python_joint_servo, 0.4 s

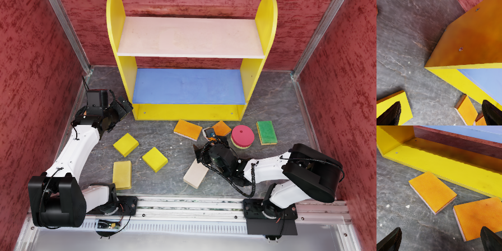R joints 59 83 19 33 29 14, 246 -59 87, 81 38 -44, 45 -89 6, 91. L joints 1 65 46 -26 8 -45, 326 283 173, 69 -13 -72, 44 -71 55, 91. Camera -191 22 923, 53 -1 -85, 2 -100 2
right.servo_j([1.034, 1.449, 0.334, 0.577, 0.513, 0.250])
right.gripper.move(0.091)
left.servo_j([0.015, 1.138, 0.801, -0.463, 0.139, -0.780])
left.gripper.move(0.091)

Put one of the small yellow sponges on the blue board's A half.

right.servo_j([1.159, 1.530, 0.471, 0.447, 0.538, 0.312])
